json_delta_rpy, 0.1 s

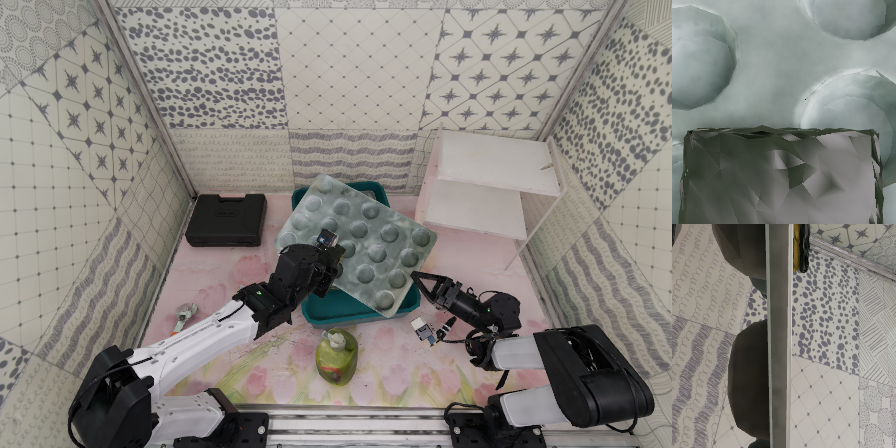R 281 -136 206, 55 82 12, -39 13 91, 3. L 321 80 211, 78 -38 -49, -50 -85 -15, 51. Camera -119 55 884, 64 0 -77, 0 -100 0

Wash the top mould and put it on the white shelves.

{"right": {"grip": 0.00}, "left": {"position": {"x": -9.2, "y": -13.5, "z": -1.2}, "rotation": {"roll": 0.0, "pitch": -0.1, "yaw": -0.2}, "grip": 0.50}}
